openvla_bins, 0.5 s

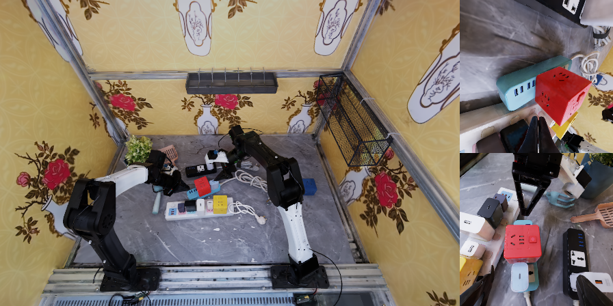R -69 76 907, -76 54 36, -31 -79 53, 87. L -193 156 915, 67 38 64, 67 -69 -28, 0. Camera 882, -1 -65 -76

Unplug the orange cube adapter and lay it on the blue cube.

117 125 131 127 120 119 241 128 128 128 128 128 128 0
